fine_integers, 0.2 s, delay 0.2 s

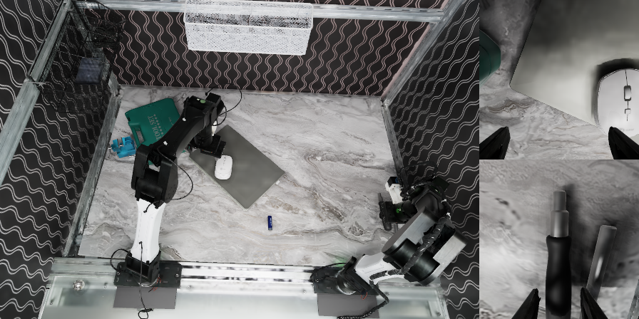R 213 -471 31, 17 1 -99, 4 -100 0, 39. L 394 164 83, -4 5 -100, -23 -97 -4, 92. Camera -110 44 989, 47 -1 -88, 3 -100 2
21275,-47142,3097,-31216,-609,-2700,3950,39413,16368,8322,-30731,3491,721,9193

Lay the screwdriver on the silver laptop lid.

21470,-46984,1422,-31208,-508,-2638,4000,39826,29666,12630,-27725,11209,1234,9319
